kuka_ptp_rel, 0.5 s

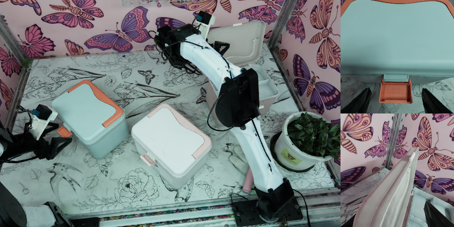R joints 28 141 140 -84 80 69, 504 -224 236, 48 -86 -18, -82 -51 26, 71. L joints 31 76 42 -42 52 71, 273 308 119, 53 -61 -59, -75 -67 1, 72. Camera -128 5 782, 55 -6 -83, -10 -99 0

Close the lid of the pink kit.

R: PTP_REL {A1 4.15, A2 -25.97, A3 -40.76, A4 35.51, A5 -7.32, A6 -14.04}
R: GRIP(84.9)
L: PTP_REL {A1 -0.04, A2 -0.11, A3 -0.24, A4 0.50, A5 -0.03, A6 -0.61}
L: GRIP(72.4)
